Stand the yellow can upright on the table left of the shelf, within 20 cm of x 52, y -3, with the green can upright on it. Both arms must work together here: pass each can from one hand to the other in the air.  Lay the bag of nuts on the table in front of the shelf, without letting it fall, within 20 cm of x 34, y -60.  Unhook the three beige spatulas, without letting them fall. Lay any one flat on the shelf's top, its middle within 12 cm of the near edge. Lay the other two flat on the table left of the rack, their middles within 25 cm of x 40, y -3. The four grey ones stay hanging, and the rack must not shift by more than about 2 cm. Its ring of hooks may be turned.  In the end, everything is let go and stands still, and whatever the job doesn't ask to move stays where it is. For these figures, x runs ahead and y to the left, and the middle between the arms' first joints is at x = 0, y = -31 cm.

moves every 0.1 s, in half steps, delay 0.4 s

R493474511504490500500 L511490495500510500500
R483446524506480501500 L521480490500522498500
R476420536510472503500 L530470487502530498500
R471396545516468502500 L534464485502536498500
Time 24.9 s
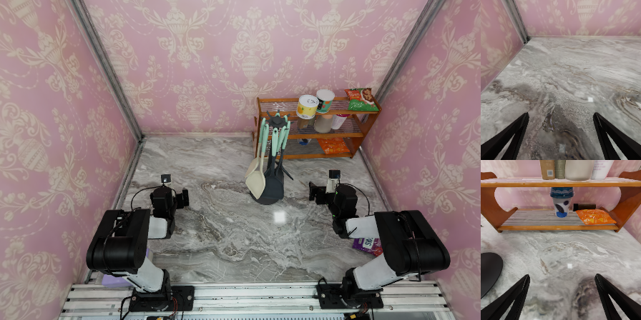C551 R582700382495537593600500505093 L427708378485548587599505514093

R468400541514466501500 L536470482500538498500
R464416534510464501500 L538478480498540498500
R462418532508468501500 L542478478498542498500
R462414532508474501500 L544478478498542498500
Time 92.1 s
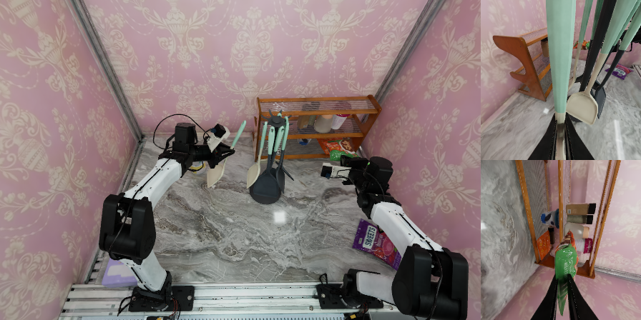C551 R593669387493533594499406533014 L491661390585536539541503409011

R493546489498508502490 L456552493491500527490
R495548491498508502490 L457560491489502529490
R497548492500510502490 L455568489485504531490
R491566487496510502490 L449572491484506535490
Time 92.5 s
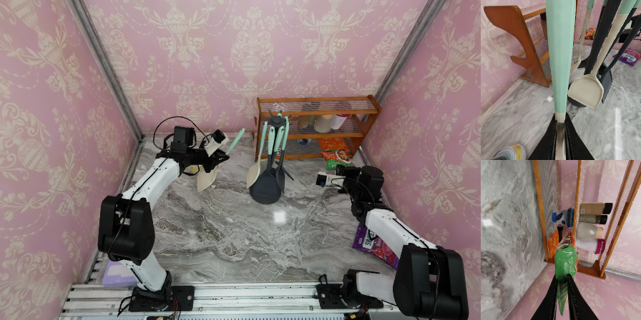C551 R592678383496536593498407536014 L486667388578548541543507410011

R493552491498508504490 L456568493485506527490
R497548494500510504490 L455580489481508528490
R498548496502510502490 L451586485481510532490
R495558493502508502490 L449582487480510534490
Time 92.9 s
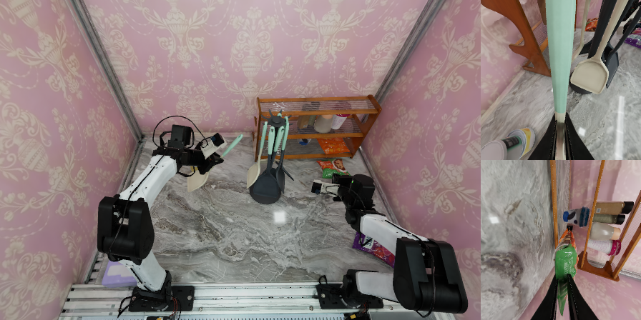C551 R591689381500541591499409541014 L480670388570559540541513410011

R496560496502506502490 L441590484480512540490
R498550502508506503490 L434596481477516546490
R499528510512504503490 L426604476475520550490
R497522506510502503490 L420608472473520551490
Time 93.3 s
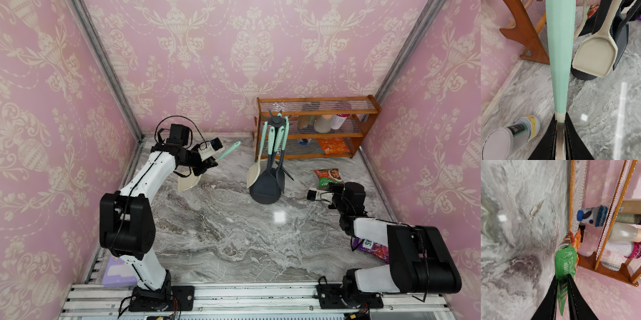C551 R590701378503547588500412547014 L474676387562569537536517408011

R498520498 L419608467472522553490
R497516494 L419604465472522553490
R497518490496502504514 L419602467472522553490
R497522486496502504507 L417600467472522553490
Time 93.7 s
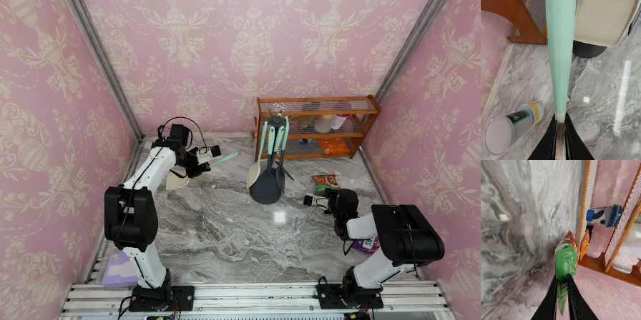C551 R590710379505545589501411545014 L466685387548582530525520405011

R497524486494502503525 L417604467472522553490
R495524485494500503517 L417606465473520551490
R495518489496500504511 L437586467476514538490
R495514469 L455590465477508526490
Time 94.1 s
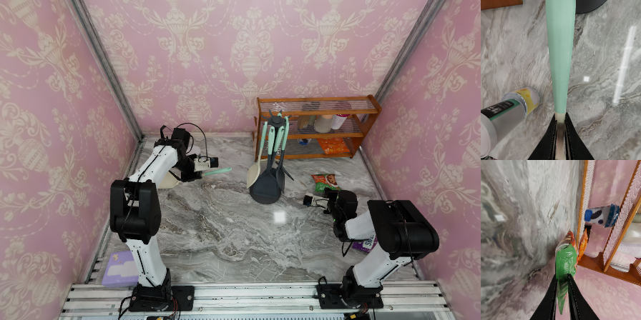C551 R590710379505543590501410543019 L457696385528594521510519402011

R493510451 L469594467478504514490
R490484437495500508500 L477594467479502508490
R490446443499498512500 L483586468479502506490
R491444453499498512500 L487570470479500504490
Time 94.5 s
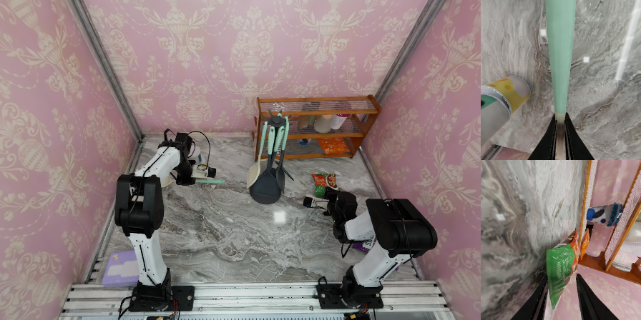C551 R590712378506543590501410543040 L448705385508598517497517402011

R486478462485494527500 L487556470482500502490
R481524466468490541500 L489552467480500502490
R478536476463486550500 L488550463478500502514
R473516489468484557500 L488550461478498502513
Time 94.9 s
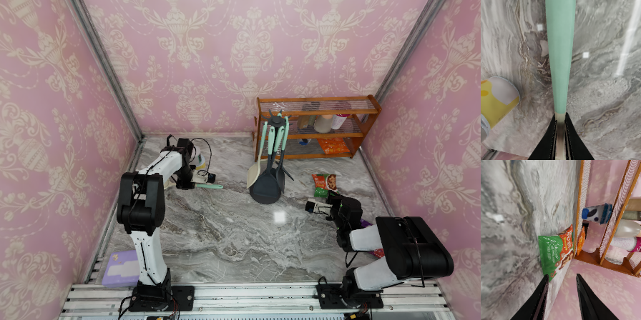C551 R590704371505538592502408538040 L446712384504599516495516401011

R466506496474482562500 L488550461478498502511
R462504498475480564500 L488550459478498502500
R462506498477480562496 L492514459480496496500
R462508498478480558500 L498470466487494491500
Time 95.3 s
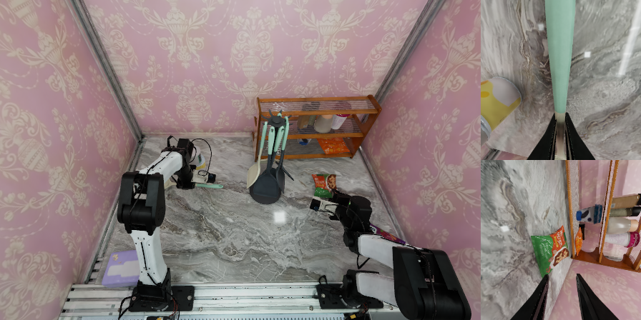C551 R589700368496543590514411543040 L446712385504598517494517402017

R464508494479482550500 L504444476493494489500
R464500498481482552500 L519436476500488478500
R466496500480482556500 L535432488510480465500
R466494502480482560500 L549438493515474453500
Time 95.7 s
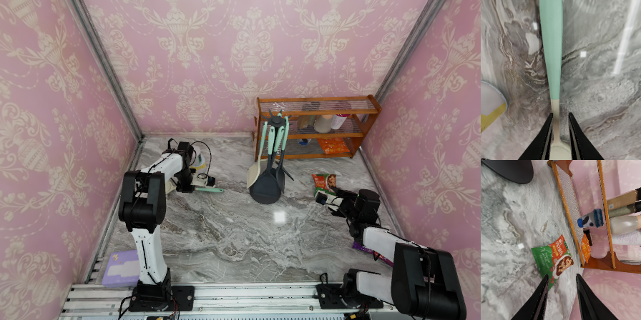C551 R588698370479546586533420550038 L445716383504599512495512401023

R464490502479480564500 L555452494516472447500
R459482504479480564500 L559462496516470443500
R459476506479478564500 L560462502520470444500
R455466507481476564494 L561454510522470442500
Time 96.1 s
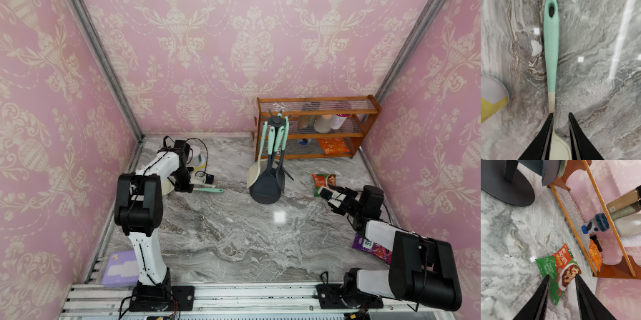C551 R585698372464544582546432557037 L446710380511599511501511401023

R455460507481476562494 L563446517524470440500
R451452507479474562500 L564438519524472440500
R449444509480472560500 L566434519525474438500
R440434512480468558500 L571424517525476438500
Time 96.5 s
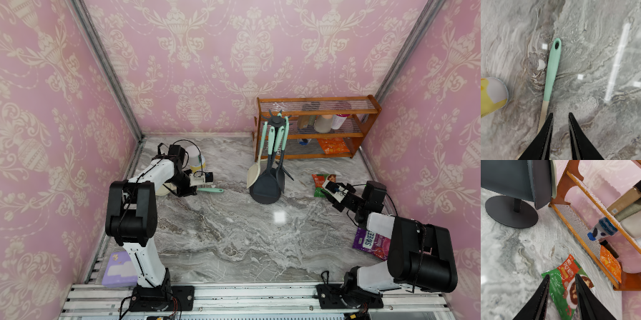C551 R581696374447538576557450565036 L452709376530594518518513402023

R434428511480466556500 L573416518526480438500
R443444502482470542500 L560422518521486452500
R448442501482472534495 L561420516521492456500
R445438502483470530495 L563418513520494458500
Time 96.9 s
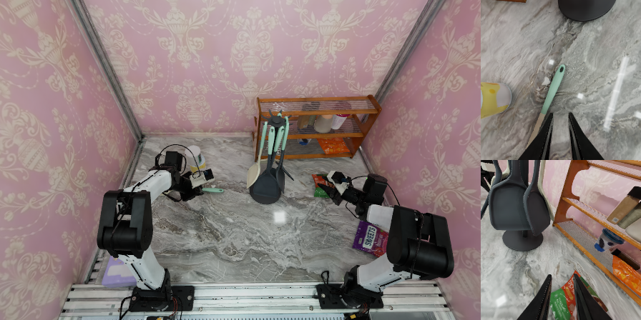C551 R577689378432527568561470573032 L460706375548582530535514407023

R439430508483468528500 L566418503519496456500
R453452503486474523500 L552428503516498463500
R445440504484470520500 L562408504518500458500
R431424509482464522500 L576390500521502450500
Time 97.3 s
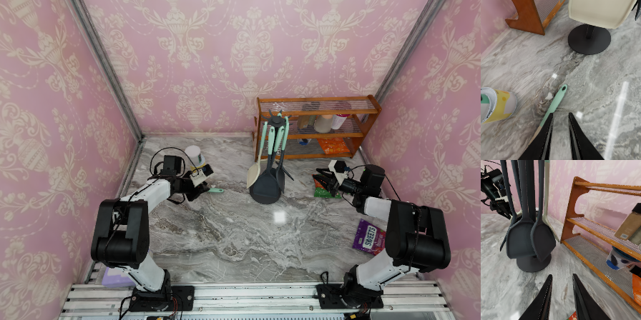C551 R569679380420516558556483581028 L466700376560569541547512413023

R412396517481458524500 L596364490524508442500
R408390517479456524500 L604342489526510438500
R439432506478468518500 L575368496523510452500
R470472499479480512500 L563382494518510458500
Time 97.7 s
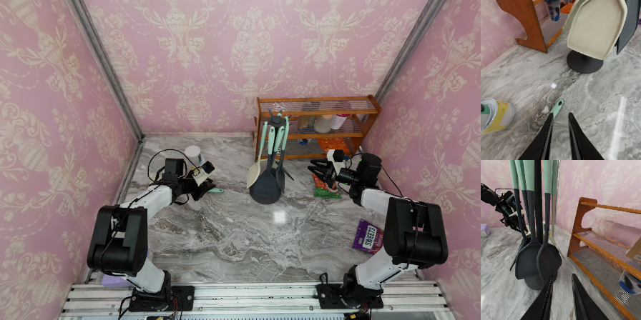C551 R561668383412508547546489588027 L473693376568557547552508415023

R493502493479490506500 L557392492516510461500
R496510498483494504500 L564390485516510463500
R498510500486496503500 L556398484517510468500
R498510500488496503500 L546402485517510470500
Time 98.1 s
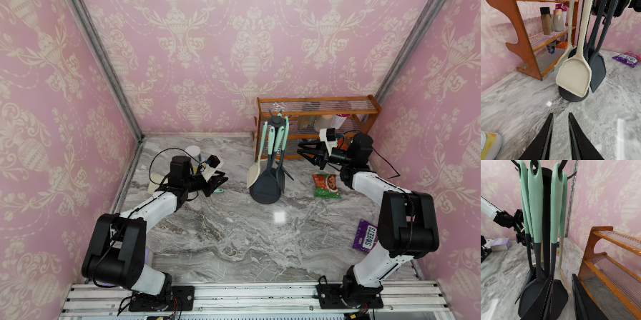C551 R549652386404500529529493595027 L485679375580536549551503414023

R500508500490496501500 L537406488517508472500
R500506500494498501500 L537412488517508474500
L536418486516508478500
L529424489516506480500
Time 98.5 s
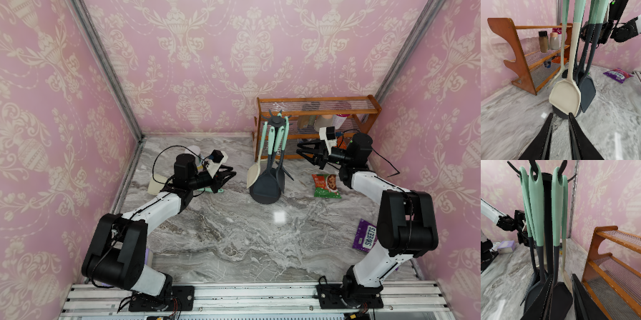C551 R548652386404500527527498596027 L493670375585524547549498413023

L523432490516506484500
L521434492516504484500
L521438494516504486500
L521438494514504485500
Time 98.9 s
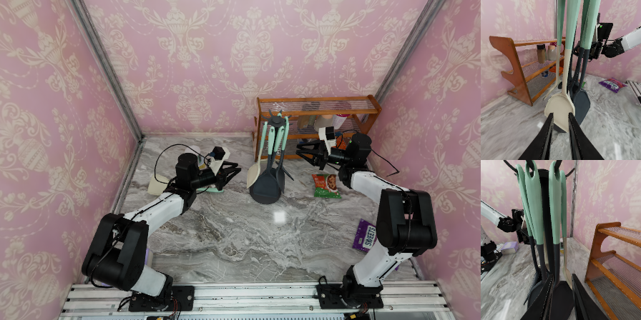C551 R548653386403500526526502597027 L497663374588515546547496412023

L521440496513504487500
L516444498513502487500
L514446497513502489500
L512452499513502491500
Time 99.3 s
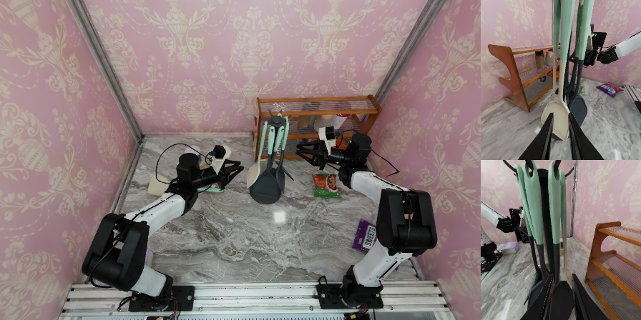C551 R548653386403500526526502597027 L500660373589510545545495411023

L510456499513502491500
L510456499513502493500
L510456499513502493500
L508464499511500495500
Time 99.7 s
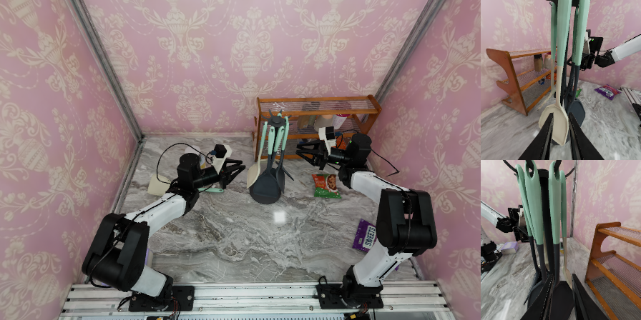C551 R548653386403500526526502597027 L501658372590507544544495410023

L504474498507500495500
L500488500
L498492500
L498496500
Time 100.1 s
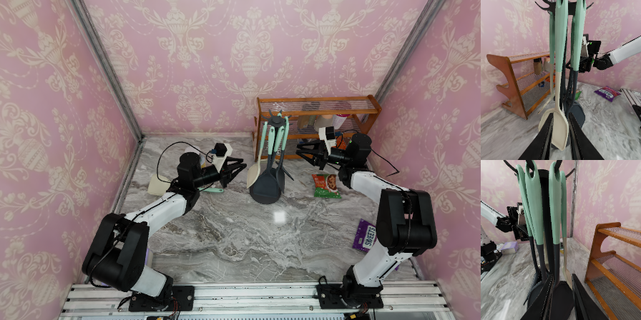C551 R548653386403500526526501597027 L502655372590504543543497410023

hold
hold
L522496518500500500509
L540492536500500500509
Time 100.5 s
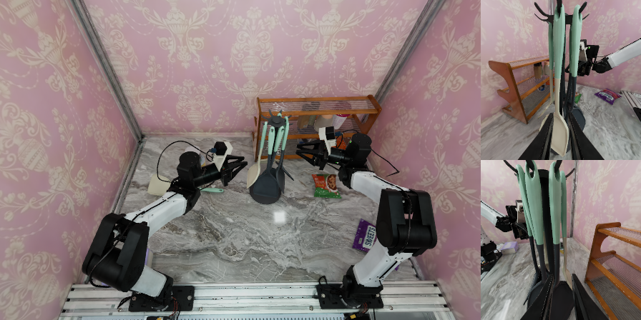C551 R548653386403500526526501597027 L502653373590502543543498410023

L552494546500500502505
L546510543
L533522532494496503500
L528526525491496505500
L526526519491498505500
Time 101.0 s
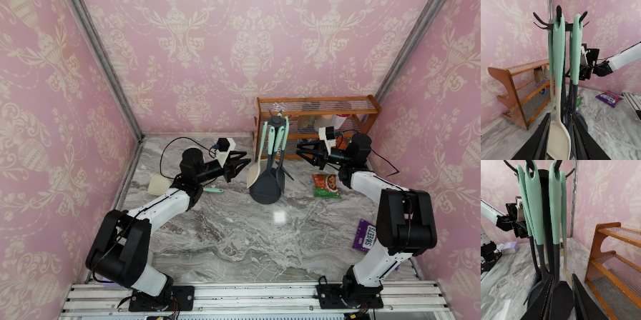C551 R548653386403500526526501597027 L506649375590499543543500410031

L526524519494498503500
L517524514494498503500
L515528514493498505500
L515522512494500503500
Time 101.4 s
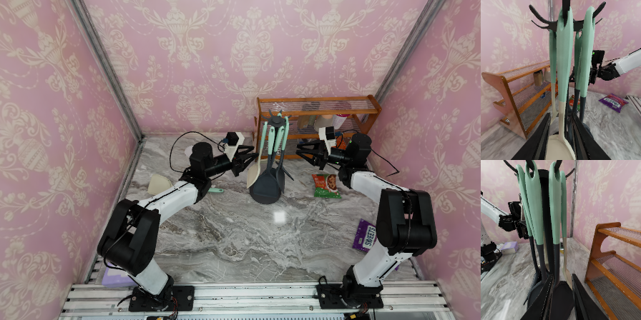C551 R548653386403500526526501597027 L512648380590499543543500410031

L517520512496500504500
L521526508494500503500
L521526506493500505500
L519524506494500503500
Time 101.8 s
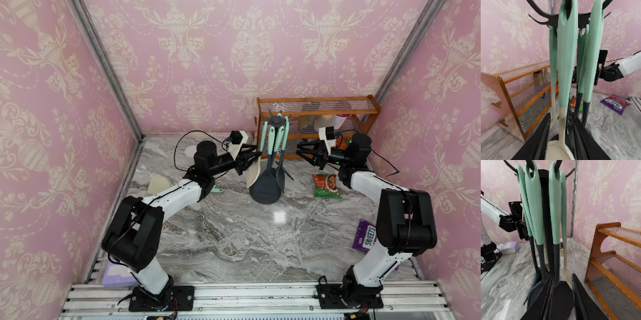C551 R548653386403500526526501597027 L514649381590500544544500410031

L512522505494500503500
L505524507494498503500
L505526507493500505500
L506526505493500505500
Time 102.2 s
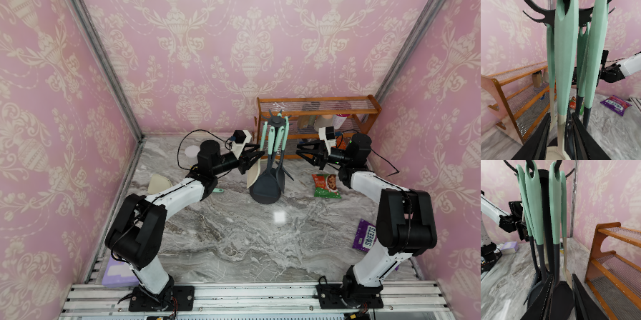C551 R548653386403500526526501597027 L517648382590499543543500410031

L506526505494500503500
L504524502496500504500
L502518502
L500510500
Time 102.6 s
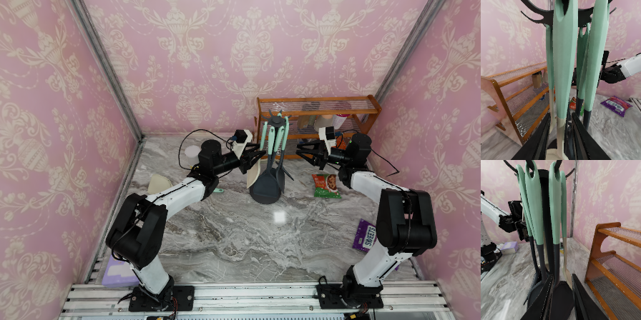C551 R548653386403500526526501597027 L517648382590500544544500410031

L500506500
L500504500
L500504500
L500504498
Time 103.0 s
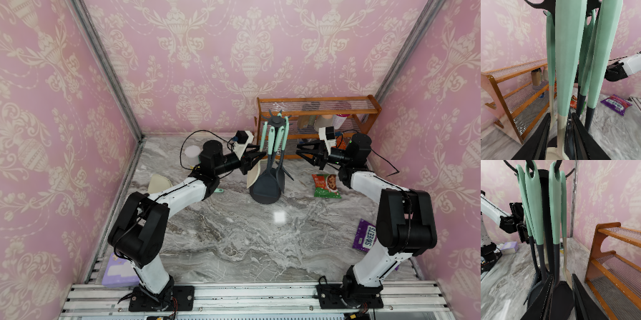C551 R548653386403500526526501597027 L518651383590501544544498410031

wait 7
L500502500498500500491
L500502500500500500491
L500500500500500500482
L500500500500500500484
L500500500500500500487
L498500500498500500490
L498500500498500500495
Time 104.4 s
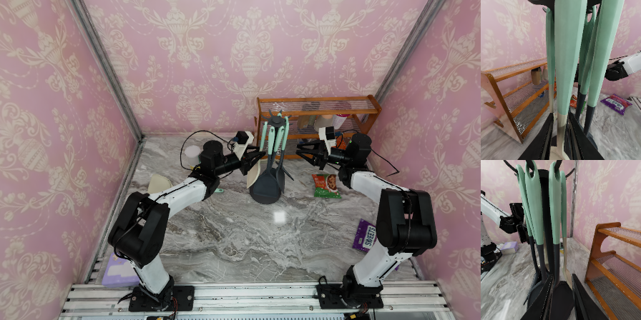C551 R548653386403500526526501597027 L518651383590502544544498410020

L500500500498500500495
L498500504498514500495
L497500508498528500490
L501500512498540500490
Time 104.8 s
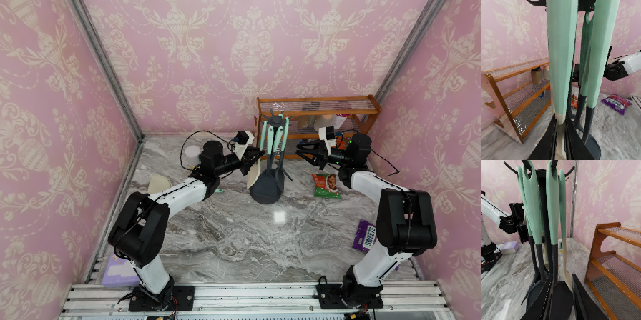C551 R548653386403500526526501597027 L518651382590502544544499410011

L499498514498546500490
L499498510498550500490
L500498502496552502490
L500498500496554502490
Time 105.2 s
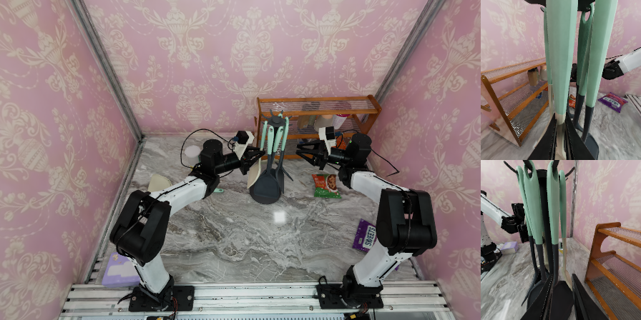C551 R548653386403500526526501597027 L519652383593502538538499407011

L498498498496554502490
L499498494496540502490
L495498489496526502490
L493498487494514501490
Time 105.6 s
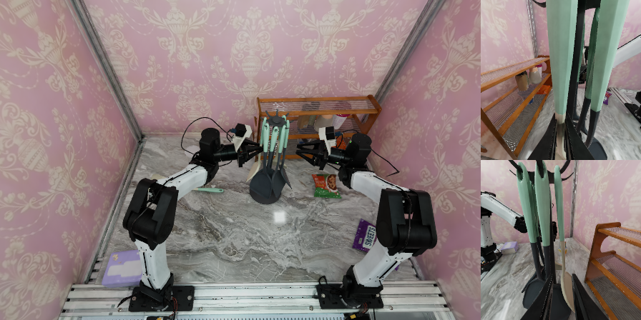C551 R548653386403500526526501597027 L519652387599501517517500401011

L495496493496508500490
L492492499496506500490
L488486503
L483482504
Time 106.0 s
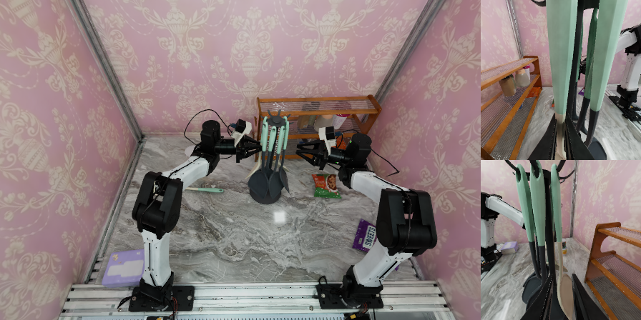C551 R548653386403500526526501597027 L520652387600501500500499400011

L479478508
L475476511
L473474511
L471474511
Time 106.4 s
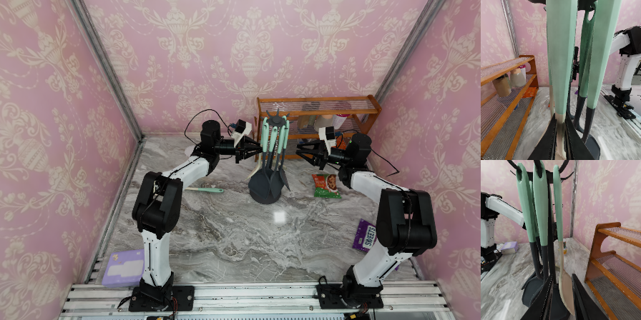C551 R548653386403500526526501597027 L519652385600501496496497400011

L471472511
L471472511
L469472511
L467470511
